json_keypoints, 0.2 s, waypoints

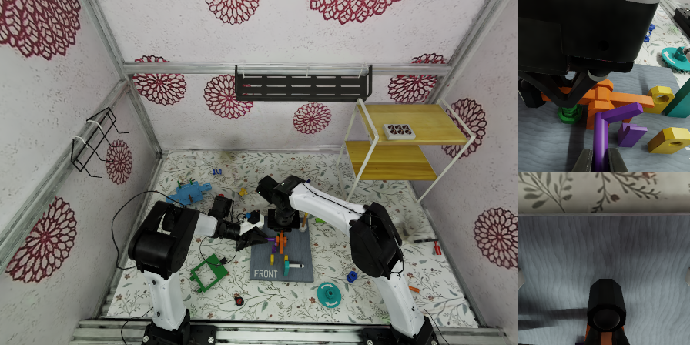R 318 10 58, 1 1 -100, -4 -100 -1, 10. L 287 72 54, -6 -93 -38, -99 1 13, 10. Camera -74 76 833, 65 2 -76, 2 -100 -1
{"right": {"points": [316.4, 8.1, 177.9, 318.2, 24.4, 58.1, 317.1, -5.3, 57.8]}, "left": {"points": [293.9, 182.9, 98.7, 272.0, 72.0, 55.6, 301.9, 71.7, 51.7]}}

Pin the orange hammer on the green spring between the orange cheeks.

{"right": {"points": [315.2, 8.9, 178.4, 318.2, 20.1, 58.5, 317.5, 0.1, 58.3]}, "left": {"points": [294.2, 174.8, 98.8, 276.7, 64.1, 54.8, 296.6, 63.6, 52.7]}}
